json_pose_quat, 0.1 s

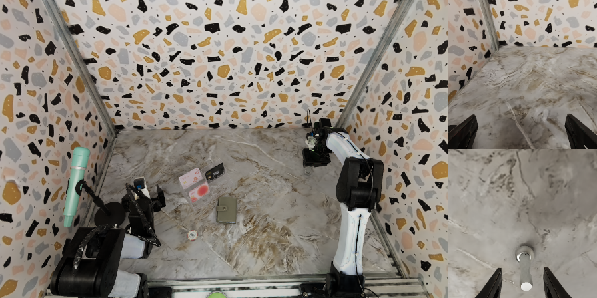R 490 -351 59, 19 -1 -98, 0 -100 1, 44. L 338 332 114, 94 25 -25, 24 -97 -6, 92. Camera -129 60 893, 65 -3 -76, -3 -100 2
{"right": {"position": [0.490, -0.351, 0.059], "rotation": [0.004, 0.995, -0.001, 0.096], "gripper": 0.044}, "left": {"position": [0.338, 0.332, 0.114], "rotation": [0.097, -0.788, -0.078, -0.603], "gripper": 0.092}}

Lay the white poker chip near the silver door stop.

{"right": {"position": [0.473, -0.349, 0.073], "rotation": [0.005, 0.995, -0.003, 0.097], "gripper": 0.045}}
